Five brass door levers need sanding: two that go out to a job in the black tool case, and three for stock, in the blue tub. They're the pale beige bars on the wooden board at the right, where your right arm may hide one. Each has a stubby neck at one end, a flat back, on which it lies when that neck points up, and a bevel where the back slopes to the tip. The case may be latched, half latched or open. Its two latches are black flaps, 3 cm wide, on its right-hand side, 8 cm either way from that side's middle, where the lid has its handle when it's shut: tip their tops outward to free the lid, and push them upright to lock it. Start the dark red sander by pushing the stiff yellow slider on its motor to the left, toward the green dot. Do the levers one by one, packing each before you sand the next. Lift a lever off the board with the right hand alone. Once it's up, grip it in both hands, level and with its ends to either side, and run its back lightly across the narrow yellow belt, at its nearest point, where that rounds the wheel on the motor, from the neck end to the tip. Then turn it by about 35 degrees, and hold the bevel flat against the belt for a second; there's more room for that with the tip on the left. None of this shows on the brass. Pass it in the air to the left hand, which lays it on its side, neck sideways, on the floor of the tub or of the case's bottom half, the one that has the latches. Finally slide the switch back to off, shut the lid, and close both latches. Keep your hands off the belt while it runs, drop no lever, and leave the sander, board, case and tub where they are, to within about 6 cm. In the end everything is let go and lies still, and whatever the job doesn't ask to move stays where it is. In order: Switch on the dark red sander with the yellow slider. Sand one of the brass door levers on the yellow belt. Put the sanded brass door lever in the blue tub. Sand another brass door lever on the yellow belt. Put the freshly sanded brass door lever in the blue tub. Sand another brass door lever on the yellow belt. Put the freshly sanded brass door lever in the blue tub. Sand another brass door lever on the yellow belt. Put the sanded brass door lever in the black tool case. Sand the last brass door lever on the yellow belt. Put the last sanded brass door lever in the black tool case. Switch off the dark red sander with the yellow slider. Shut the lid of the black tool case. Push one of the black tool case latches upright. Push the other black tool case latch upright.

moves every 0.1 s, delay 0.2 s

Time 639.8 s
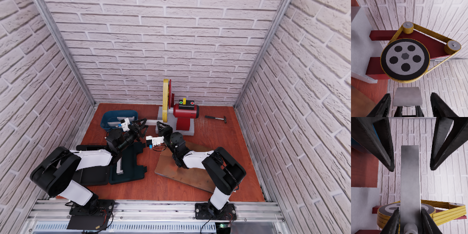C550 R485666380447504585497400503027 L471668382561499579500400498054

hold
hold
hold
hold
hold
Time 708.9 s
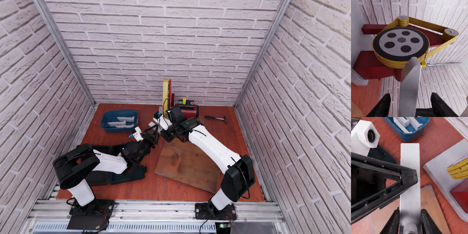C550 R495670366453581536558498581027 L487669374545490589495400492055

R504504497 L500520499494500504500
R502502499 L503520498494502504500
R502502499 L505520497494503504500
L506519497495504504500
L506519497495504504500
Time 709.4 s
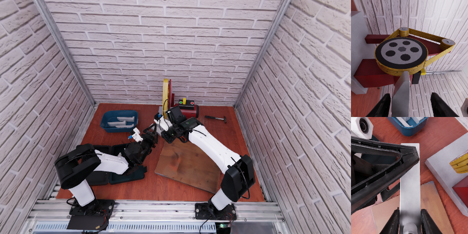C550 R496671364455583533559499581027 L484669375536491593495400492055

L505517497495504503500
L504512497496503502500
L502508497498502501500
L500505498
L499503498
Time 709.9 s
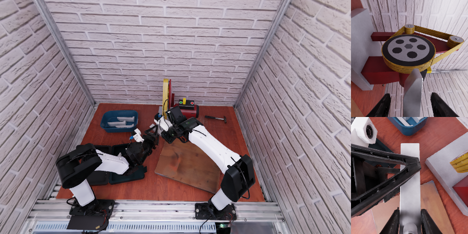C550 R496672364455583533559500581027 L486672375539495592498400496055

R500498501 L499502499
R500498501
R500498501
R500498501 L499498500
R500498501 L499498500
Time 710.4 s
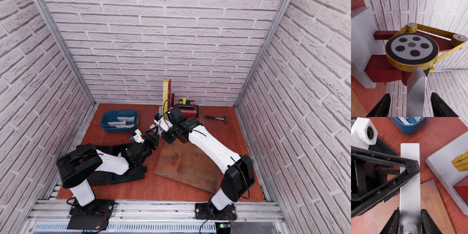C550 R496672364456583533559500581027 L486674374540497592499400497055

R500498501 L499497500
R499498501 L499497500
R499498501
R499498501
R499498500
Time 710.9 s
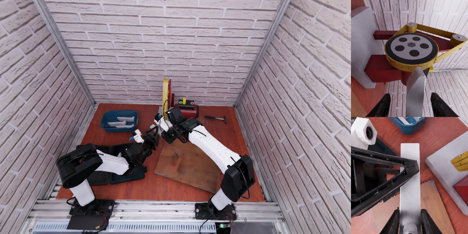C550 R496672364456583533559499581027 L486674374540496592498400497055

hold
hold
hold
hold
hold
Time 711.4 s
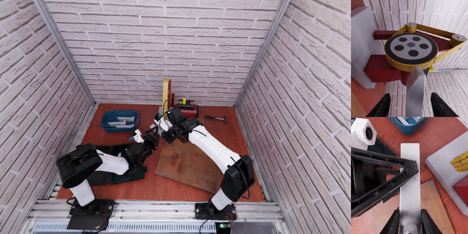C550 R496672364456583533559499581027 L486674374540496592498400496055

hold
hold
hold
hold
hold
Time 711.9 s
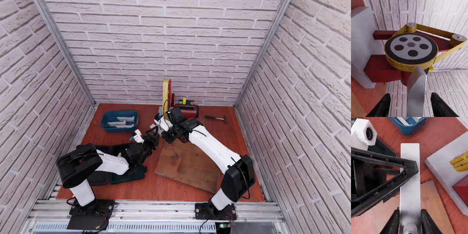C550 R496672364456583533559499581027 L486674374540496592498400496055

hold
hold
hold
hold
hold
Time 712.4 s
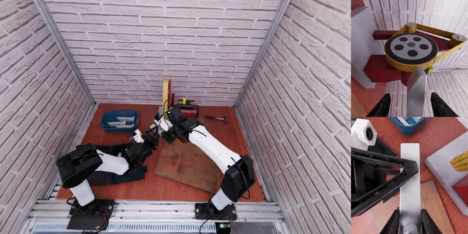C550 R496672364456583533559499581027 L486674374540496592498400496055

hold
hold
hold
hold
hold
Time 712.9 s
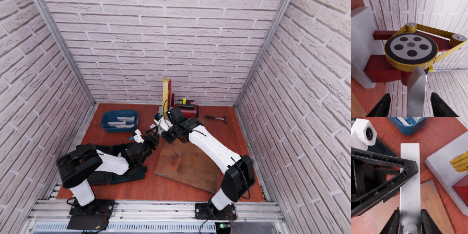C550 R496672364456583533559499581027 L486674374540496592498400496055

hold
hold
hold
hold
hold
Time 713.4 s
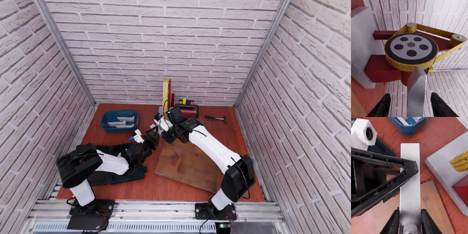C550 R496672364456583533559499581027 L486674374540496592498400496055

hold
hold
hold
hold
hold
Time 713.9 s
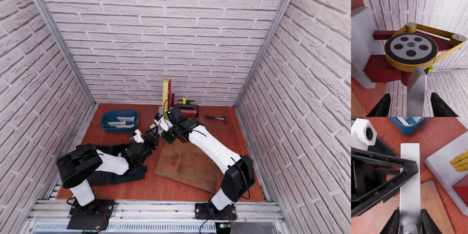C550 R496672364456583533559499581027 L486674374540496592498400496055

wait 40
L500501500500500500460
L500501500499500500460
L500500500500500500465
L500503501499500501481
L500503501499500501482
L500503501499500501482
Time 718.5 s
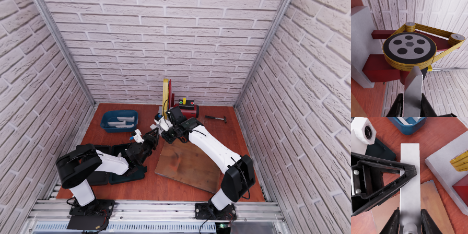C550 R496672364456583533559499581027 L486673374540495591498400496020

L500503501
L500503501
L500503500
L500503500
R500499501501500500526 L500503500
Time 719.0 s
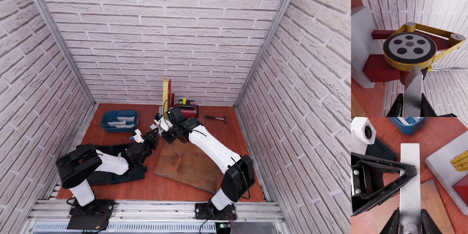C550 R496672364456583533559499581027 L486673374540495591498400496020

R500499501501500500526 L500502500
R500500501501500500523
R503508496497500498500 L500489501503500496490
R505515494495500496500 L501483501505500493490
R505516494494500496500 L501482501505500493490
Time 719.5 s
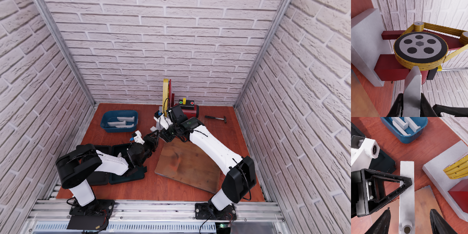C550 R495667366453580538559497581051 L486678373540503591505400501019

R505516494495500496500 L501483501505500493490
R504515494495500496500 L500486501504500495490
R509502491496500497500 L501490501503500496490
R516488489498501498500 L501494501
R524479498500507503536 L501497501
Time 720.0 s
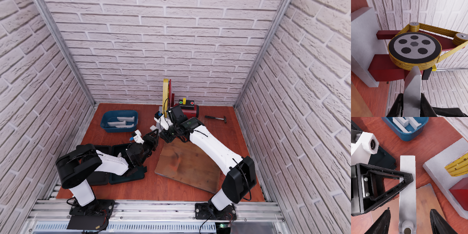C550 R496669365454581536559498581052 L486675373540498591500400498019

R531467510504514508536
R523469512505513508519
R521472515505515510500 L498502499497501504490
R520476520505518512500 L494504497495503507490
R526474527506522514500 L487507493492505513490
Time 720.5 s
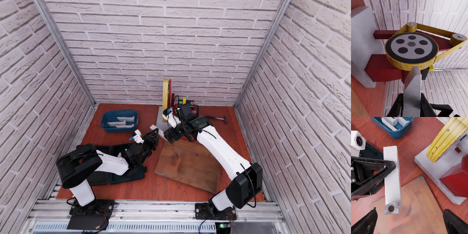C550 R505664366457581540567500574087 L486674374540496591498400496019

R530472531507525515500 L481508489490507517490
R530471531508525515500 L477515486487508521490
R529472531508526515500 L477526483484510526490
R530472531508526515500 L478536482482511529490
R531471532509526515500 L477541480480511531490
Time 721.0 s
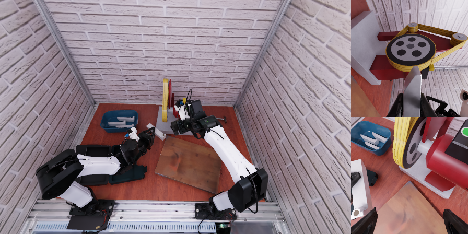C550 R515658373458574553583507555087 L482671373544504590506400501019

R531470532509526516500 L477542479480512531490
R532469533510527516500 L477537479480512530490
R529470537510526515500 L477529480482512528490
R526471541510525514500 L477524479483512526490
R515478542509518510500 L475524478484512526490
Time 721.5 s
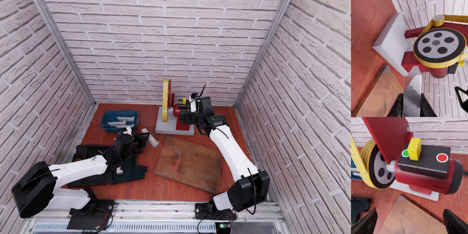C550 R527653383467565568594519527087 L473679368547534582536408518019

R505485541508511507500 L473525477483512527490
R501489529506506504500 L472525476483512527490
R501487519506504503500 L472524476483512526490
R503483512507503502500 L471524475483512526490
R504481510507503502500 L470526474482512526490
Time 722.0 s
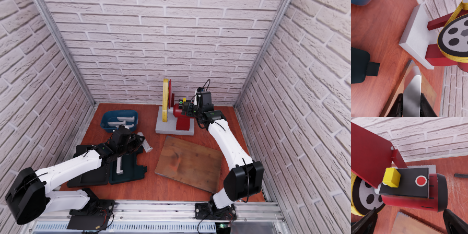C550 R532652395475561575596528510087 L464685363542562567564428527019

R504481509507503502500 L469529474482512527490
R503482509507503501500 L468532473481511527490
R502485508506502501500 L466534472480511527490
R501491505504501501500 L465533472480511527490
R501496502 L465531473481510527490
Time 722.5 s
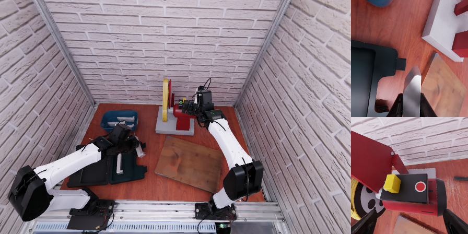C550 R533649397476557578595529509087 L456691359530580552583451528019

L466529473483510525490
L469524475485508522490
L471520477487507520490
L473516480488506518490
L475514481489505516490
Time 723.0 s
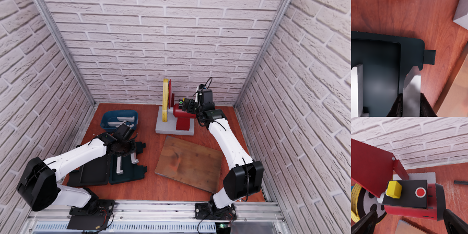C550 R533647398476555580595529509087 L449700354514592536594476524019

L476513481489504515490
L477511481490503513490
L477511481490503513490
L477510481490503513490
L478511481490503513490
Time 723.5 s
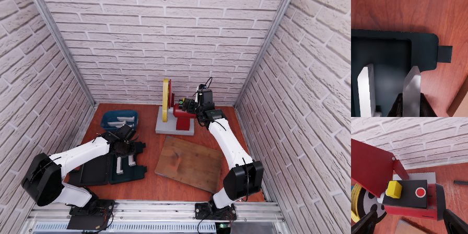C550 R533647398476555580595529509087 L445704352506595531597487521019

L479509482490502512490
L481506483491502510490
L482504484492501509490
L483504484493501508490
L483504483492501508490
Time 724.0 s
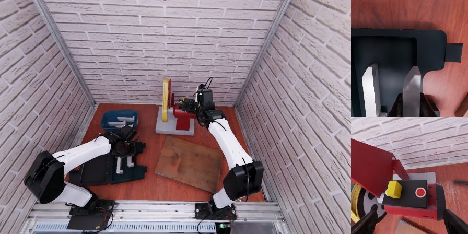C550 R533647398476555580595529509087 L444706352502596529598492519019

L483504483492501508490
L484504484493501508490
L487503486494500506490
L491503489495500504490
L494502492496500503490
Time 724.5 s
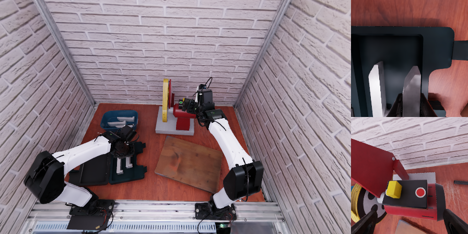C550 R533647398476555580595529509087 L441706350498597526598497518019

L497501495
L499500497
hold
hold
hold
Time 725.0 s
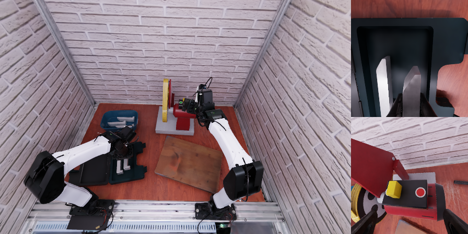C550 R533647398476555580595529509087 L439706347495597522598501518019

hold
hold
hold
hold
hold
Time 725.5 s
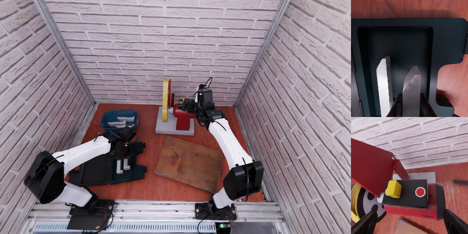C550 R533647398476555580595529509087 L439706348495597522598501518019

hold
hold
hold
hold
hold
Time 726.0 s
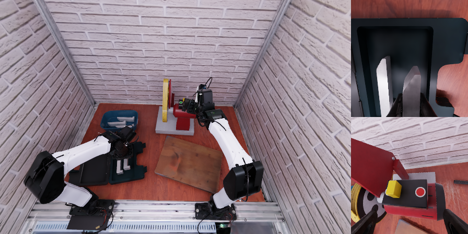C550 R533647398476555580595529509087 L439706348495597522598501518019

hold
hold
hold
hold
hold
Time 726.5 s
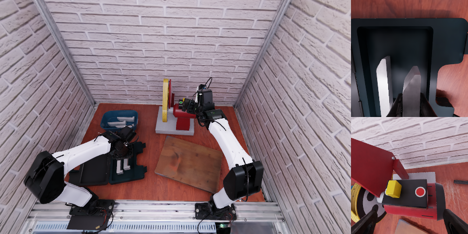C550 R533647398476555580595529509087 L439706348495597522598501518019

hold
hold
hold
hold
hold
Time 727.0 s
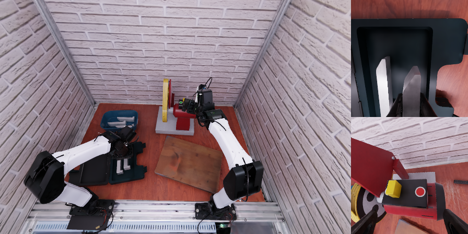C550 R533647398476555580595529509087 L439706348495597522598501518019

hold
hold
hold
hold
hold
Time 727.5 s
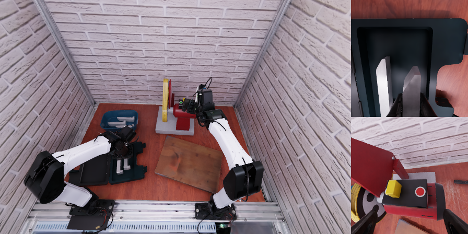C550 R533647398476555580595529509087 L439706348495597522598501518019

hold
hold
hold
hold
hold
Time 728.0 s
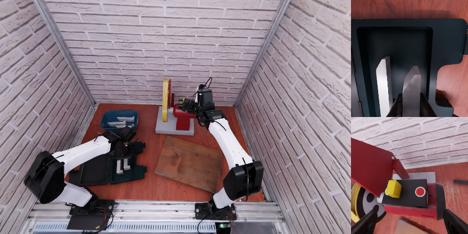C550 R533647398476555580595529509087 L439706348495597522598501518019

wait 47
R498504505 L500511501
R497508510 L501521501501500499490
R495512515 L501525501
R494515519499501499500 L500526498
R493520522 L500521499
R492519522 L500518500
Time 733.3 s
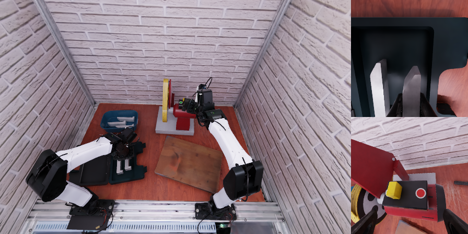C550 R533647398476554580595529509087 L440710348496597523598500518019

R494509518 L499514498
R495504517 L499514497
R495501517 L498514497
R495502518 L498515496
R495502516502501500492 L497513495
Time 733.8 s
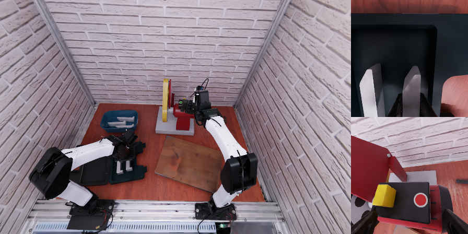C550 R532654403477558578596528508087 L440715349496597524598499518019

R496499513502501501492 L497510495
R497497510502501500495 L498507495
R498497510 L497507495
R497497510 L497507494
R498497510 L497507494
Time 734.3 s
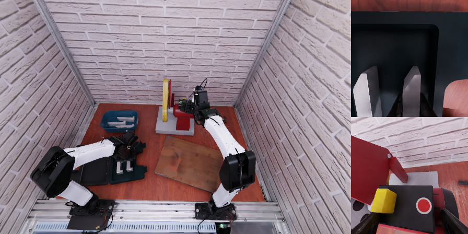C550 R531655404476557578596528508080 L440717350497597524598499518019

R499498509502501500491 L497506495
R500498508502502500491 L498503497
R501498507502502500494
R500499507
R500499507
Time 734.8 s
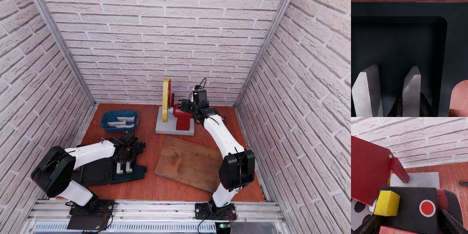C550 R530655405475557578595528509073 L440719348496597523598500518019

R500498507
R500498507502501500490
R501498507502502501490
R501498506502501501485
R501499507502500500489
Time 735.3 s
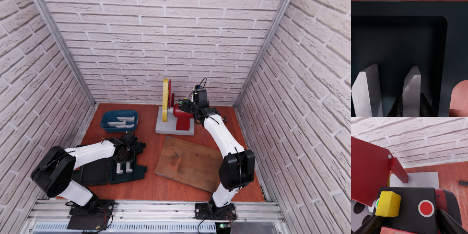C550 R530655405476558578595529508068 L440719348496597523598500518019

R502499506503500500483
R502499506503499499488
R502500506503498499482
R502500505503497498489
R501500505503496498484
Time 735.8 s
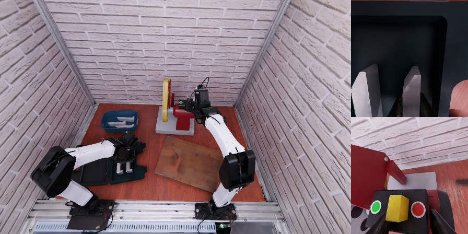C550 R533654406478557579595531504049 L440719348496597523598500518019

R500500504503496498484
R500500504503496498483
R500500504503496498490
R500500504503496498490
R500500504503496498490
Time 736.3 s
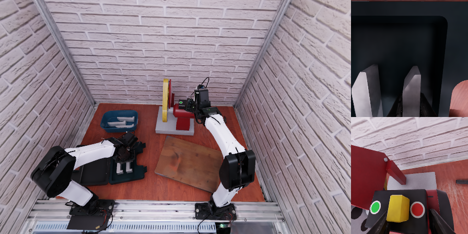C550 R533654406478557579595531504048 L440719348496597523598500518019

R500500504503496498490
R500500504503496498490
R500500504503496498490
R500500504503496498490
R500500504503496498490
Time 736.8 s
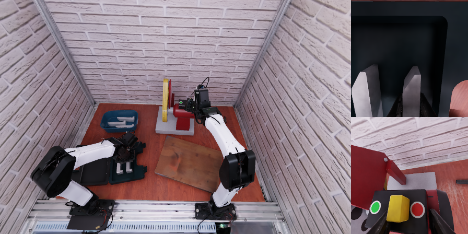C550 R533654406478557579595531504048 L440719348496597523598500518019

R500500504503496498490
R500500504503496498490
R500500504503496498490
R500500504503496498490
R500500504503496498490
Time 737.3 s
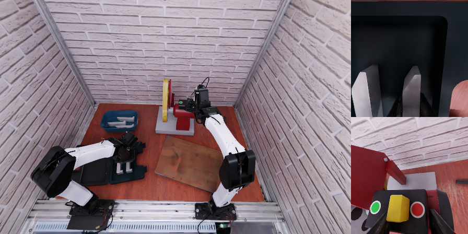C550 R533654406478557579595531504048 L440719348496597523598500518019

R500500504503496498490
R500500504503496498490
R500500504503496498490
R500500504503496498520 L500500500500500500514
R500500504503496498520 L500500500500500500514
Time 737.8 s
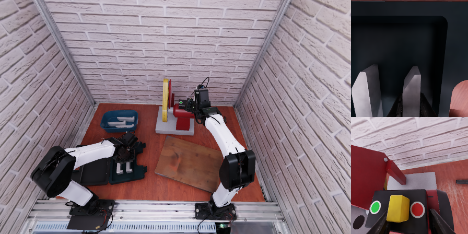C550 R533654406478557579595531504048 L440719348496597523598500518019

R500501503502496498516 L500500500500500500512
R499504498499496498500
R500498484498497499500 L500488500
R502492473497498500500 L500475500
R501494459496497502496 L500461500
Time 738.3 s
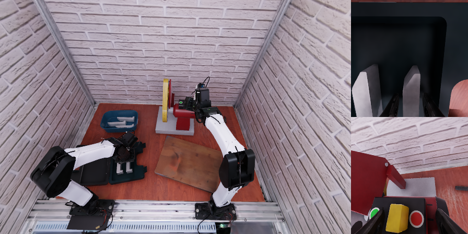C550 R533653408478554581596528507067 L440718348496597523598500518032

R499493449496496505500 L501452502
R496497446495495506500 L499454499
R492509450493494509500 L489461493498500502513
R488521453491494510500 L480467487498500503513
R484531454489493512500 L473468485499500503507
